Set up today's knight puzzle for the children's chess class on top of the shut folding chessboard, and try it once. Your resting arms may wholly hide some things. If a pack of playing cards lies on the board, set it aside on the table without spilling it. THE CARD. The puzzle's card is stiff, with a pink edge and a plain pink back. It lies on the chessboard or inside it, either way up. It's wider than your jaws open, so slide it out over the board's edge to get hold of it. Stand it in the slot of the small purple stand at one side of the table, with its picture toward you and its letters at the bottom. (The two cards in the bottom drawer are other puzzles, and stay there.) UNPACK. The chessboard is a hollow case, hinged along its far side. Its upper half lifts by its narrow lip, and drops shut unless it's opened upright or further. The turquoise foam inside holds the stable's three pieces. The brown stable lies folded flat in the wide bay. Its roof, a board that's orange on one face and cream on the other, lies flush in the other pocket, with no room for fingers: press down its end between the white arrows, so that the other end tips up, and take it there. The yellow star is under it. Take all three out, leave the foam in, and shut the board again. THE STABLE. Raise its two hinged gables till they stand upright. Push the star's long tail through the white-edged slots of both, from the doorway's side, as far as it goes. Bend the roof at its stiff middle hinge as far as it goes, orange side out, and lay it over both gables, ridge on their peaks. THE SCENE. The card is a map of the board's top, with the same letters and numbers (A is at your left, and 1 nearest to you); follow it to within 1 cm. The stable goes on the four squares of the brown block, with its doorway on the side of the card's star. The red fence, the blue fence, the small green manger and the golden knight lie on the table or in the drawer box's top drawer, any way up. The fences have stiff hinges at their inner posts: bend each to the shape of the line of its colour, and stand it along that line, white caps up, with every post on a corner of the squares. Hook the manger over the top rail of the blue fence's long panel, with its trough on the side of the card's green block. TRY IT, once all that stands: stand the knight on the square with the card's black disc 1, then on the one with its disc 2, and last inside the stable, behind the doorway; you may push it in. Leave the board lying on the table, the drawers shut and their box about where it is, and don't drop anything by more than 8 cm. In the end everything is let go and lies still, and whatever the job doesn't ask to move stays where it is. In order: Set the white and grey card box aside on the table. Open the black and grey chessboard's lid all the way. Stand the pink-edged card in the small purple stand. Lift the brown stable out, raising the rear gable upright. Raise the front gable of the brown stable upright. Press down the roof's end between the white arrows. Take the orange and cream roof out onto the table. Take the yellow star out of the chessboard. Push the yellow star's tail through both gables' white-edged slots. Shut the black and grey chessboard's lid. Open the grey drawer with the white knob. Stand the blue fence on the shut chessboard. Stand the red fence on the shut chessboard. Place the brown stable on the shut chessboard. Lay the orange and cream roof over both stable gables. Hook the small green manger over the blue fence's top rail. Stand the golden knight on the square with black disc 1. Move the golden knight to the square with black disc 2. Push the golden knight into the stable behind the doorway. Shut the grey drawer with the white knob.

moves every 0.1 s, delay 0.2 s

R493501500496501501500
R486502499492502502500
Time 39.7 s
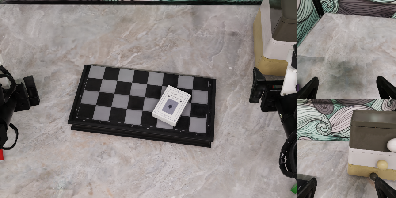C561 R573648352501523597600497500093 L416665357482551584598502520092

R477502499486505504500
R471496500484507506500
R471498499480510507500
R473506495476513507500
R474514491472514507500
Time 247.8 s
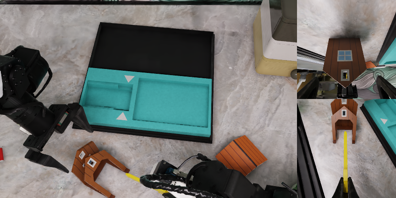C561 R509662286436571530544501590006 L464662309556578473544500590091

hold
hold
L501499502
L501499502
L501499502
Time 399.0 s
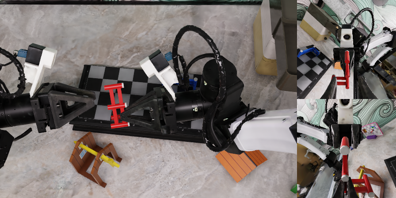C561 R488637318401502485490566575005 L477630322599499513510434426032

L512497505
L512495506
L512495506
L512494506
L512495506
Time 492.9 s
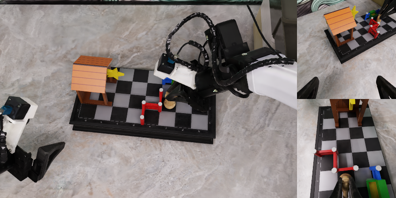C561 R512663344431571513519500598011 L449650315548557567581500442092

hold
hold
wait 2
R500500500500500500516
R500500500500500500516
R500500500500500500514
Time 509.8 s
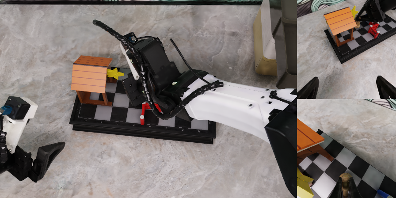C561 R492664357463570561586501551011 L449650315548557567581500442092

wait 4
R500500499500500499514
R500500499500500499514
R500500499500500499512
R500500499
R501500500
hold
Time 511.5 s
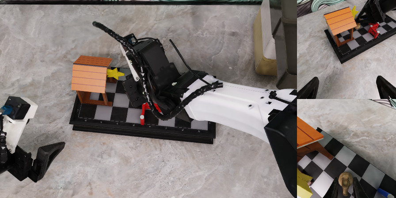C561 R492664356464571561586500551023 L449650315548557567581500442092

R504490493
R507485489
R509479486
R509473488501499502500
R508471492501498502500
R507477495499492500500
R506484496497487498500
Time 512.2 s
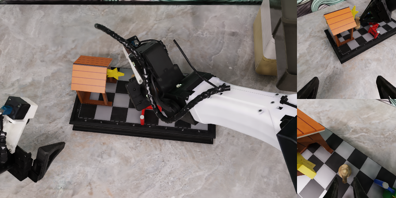C561 R495661353465571560586500551023 L449650315548557567581500442092

R504486498496482497500
R502481501496480498500
R498480502496477499500
R497484500495476498500
R498491498494476497500
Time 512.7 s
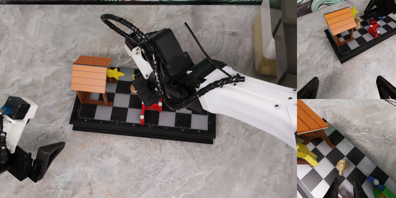C561 R497657353459576550576498565023 L449650315548557567581500442092

R499498496492475495500
R501502494491475494496
R501501493491475495500
R502500492491476495500
R502499492491476496500
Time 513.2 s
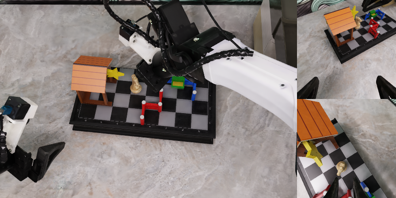C561 R497654356453581534557499582020 L449650315548557567581500442092

R503499492491476496500
R504500491490476496500
R505501489489476495500
R504502488489476495500
R505504487489478496495
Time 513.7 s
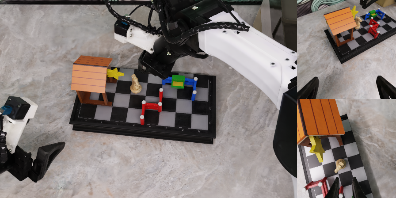C561 R497653358452586516534501594020 L449650315548557567581500442092

R507506486489480496495
R509511486489483497500
R509514489490486498500
R508517490490488499500
R506517492491489499500
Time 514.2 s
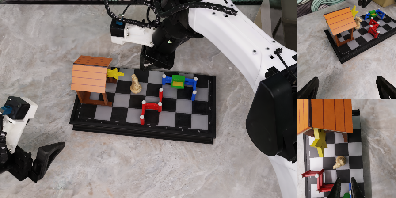C561 R498655359456590501513506599016 L449650315548557567581500442092

R504516493492490500500
R504516493492490500500
R503513492493492501500
R502511492493494501500
R502510491494496502500
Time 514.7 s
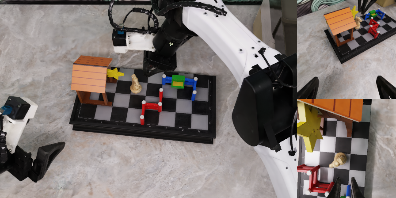C561 R499662360459591492502509600016 L449650315548557567581500442092

R500509492494497502500
R499509492494497502500
R499512491494497502500
R498513492494497502500
R497513492494498502500
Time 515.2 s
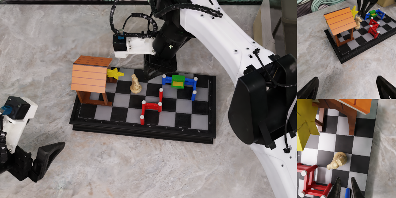C561 R499666359461591489498511599016 L449650315548557567581500442092

R497514492494498502500
R497516492494498502500
R497514492494498502500
R497512491494498502500
R497510491494498502500
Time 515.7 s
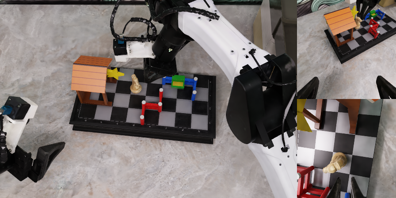C561 R499669359462592488497512599016 L449650315548557567581500442092

R498507491495498502500
R498505491495498503500
R498505491495499503500
R498504491495499502500
R498501493496499502500
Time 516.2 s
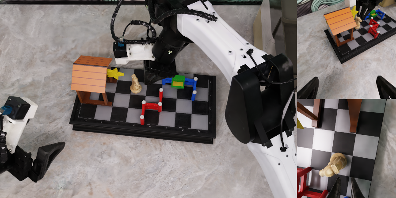C561 R499671359462591486496513599016 L449650315548557567581500442092

R498498496497500502500
R498499497
hold
hold
hold
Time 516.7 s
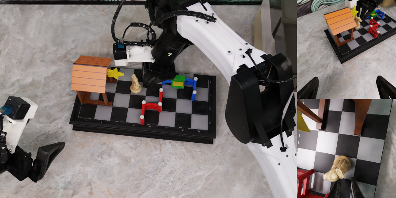C561 R498671357459590484495515599016 L449650315548557567581500442092

hold
hold
hold
hold
hold
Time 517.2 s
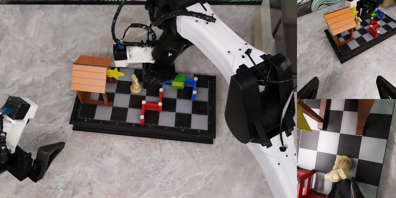C561 R498671357460590483495516599016 L449650315548557567581500442092

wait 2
R499500501500500501495
R498500500499500502495
R497500500499500503500
R496500499498500504500
R496500499498500505500
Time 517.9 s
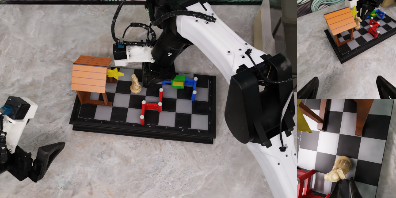C561 R498671357459589483494516599012 L449650315548557567581500442092

R495501499498500505500
R495501499498500506500
R495502499498500506500
R495503499497500506500
R495501499498500506500
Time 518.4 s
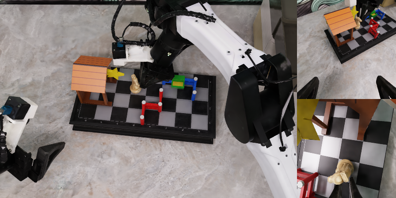C561 R496671356455587481493518598012 L449650315548557567581500442092

R495501500498500507500
R496502500498500507500
R496501500498500507500
R496501500498501507500
R495500500498501507500
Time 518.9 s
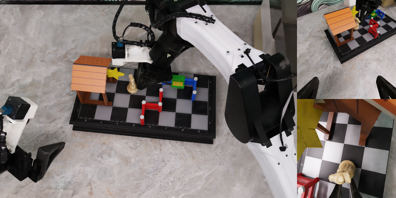C561 R494671355449584478492521598012 L449650315548557567581500442092

R495499499499500507500
R495496501499500507500
R495496500499501507500
R495495501500501507500
R495496500499501507500
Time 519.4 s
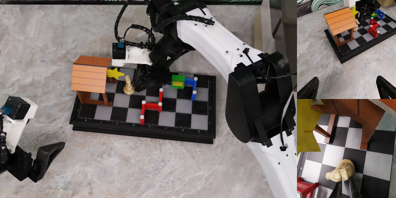C561 R492672355445580476491522597012 L449650315548557567581500442092

R495493501500501506500
R495493500501501506500
R495494500501501506500
R495494500501501506500
R495494500501501505500
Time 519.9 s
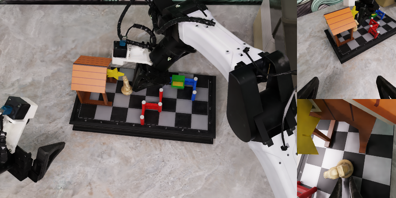C561 R491672355439575476491524597012 L449650315548557567581500442092

R495494499502501505500
R495494499502500504500
R495494499502500504500
R494494499502500504500
R493494498501501505500
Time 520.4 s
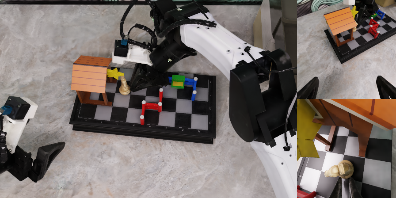C561 R490672355435572476491524597012 L449650315548557567581500442092

R493494497501501505500
R493494497501501504500
R493494497502501504500
R493494497502501503500
R492494496502501503500
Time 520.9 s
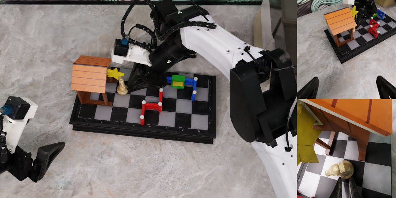C561 R488672355430568476491525596012 L449650315548557567581500442092

R492494496502500503500
R491494496502500503500
R491494496502500503500
R492494495502501504500
R492494495502501504500
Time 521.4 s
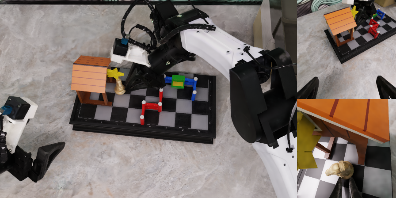C561 R486672355427565477491525597012 L449650315548557567581500442092

R492495495501501503500
R491495496501501503500
R492494495501501504500
R492495495501501504500
R493495495501501503500
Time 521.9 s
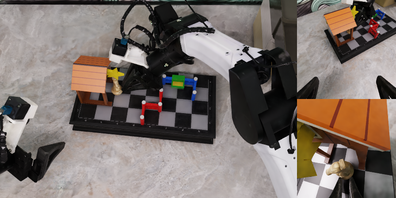C561 R484672355424561478492525597012 L449650315548557567581500442092

R494495496
R494496496502500502500
R495496496
R495497495502500502500
R495497495
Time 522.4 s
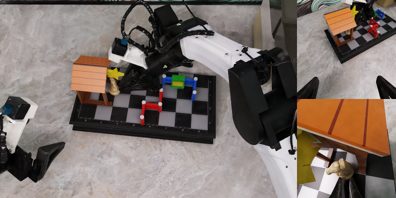C561 R483672355421557478492525596012 L449650315548557567581500442092

R496497495
R497497495
R498497495
R498497496
R499497496
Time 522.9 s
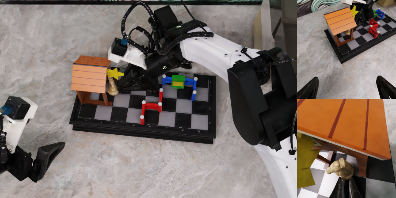C561 R482672355420556479492525596012 L449650315548557567581500442092

R499497498
R500497500
R501497502
R502497502
R502497502
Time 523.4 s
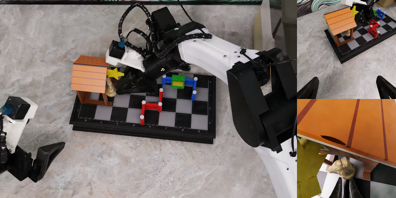C561 R481672353421557479491524597012 L449650315548557567581500442092

R501497502
R501497501
R501497501
R501498501
R501497501
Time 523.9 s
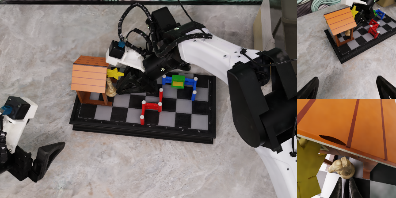C561 R481672353421558479492524597012 L449650315548557567581500442092

R500498501
R500497501
R499497501500500502500
R498496502
R497496502500500503500
R497495502500500504500
R496495502500500504500
R495495501500500505500
R494495501500500506500
R494494500500500506500
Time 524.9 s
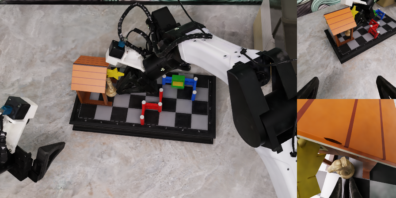C561 R481672353421557479493524597011 L449650315548557567581500442092

R493494501500499507500
R493494501501499507500
R493494501501499507500
R493496500500499507500
R493495501500499507500
